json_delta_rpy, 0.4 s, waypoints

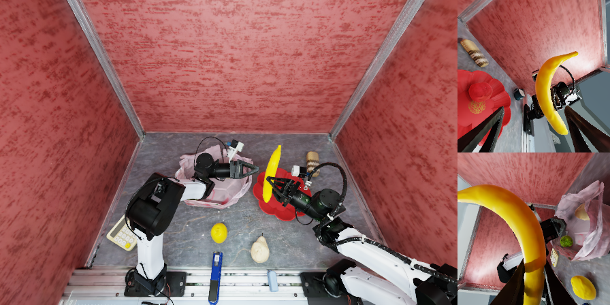R 278 -87 240, 61 80 2, 13 -7 -99, 22. L 334 -42 228, -4 -99 11, -51 12 85, 91. Camera -51 59 798, 63 0 -77, 0 -100 1

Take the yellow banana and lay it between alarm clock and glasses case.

{"right": {"position": {"x": -4.1, "y": -62.8, "z": -54.0}, "rotation": {"roll": -16.3, "pitch": 10.4, "yaw": -3.4}, "grip": 0.18}, "left": {"position": {"x": -23.7, "y": 37.4, "z": -9.4}, "rotation": {"roll": 12.6, "pitch": -4.5, "yaw": -0.7}, "grip": 0.97}}
